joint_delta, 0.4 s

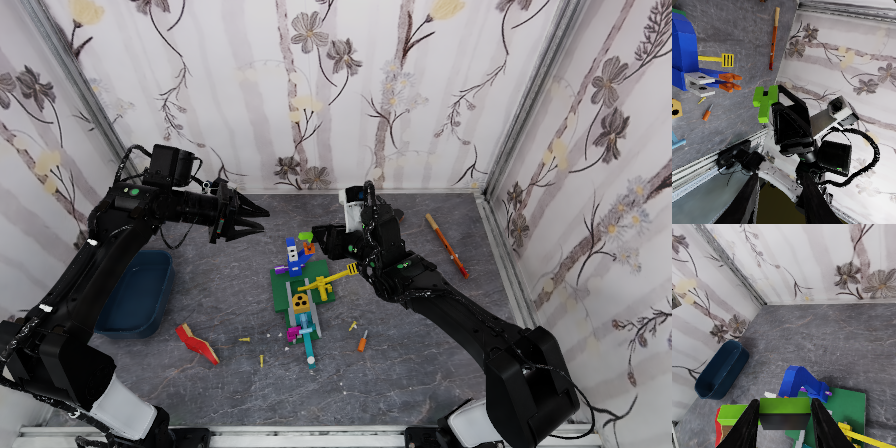R joints 30 83 60 2 -15 27, 376 -37 271, 65 68 -34, 48 -72 -50, 35. L joints -13 93 99 -56 56 -59, 342 88 345, 16 -87 -46, 31 -40 86, 29. Camera -128 -65 903, 64 0 -77, 0 -100 0

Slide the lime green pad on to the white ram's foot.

R521506520576494506465 L500500500500500500499
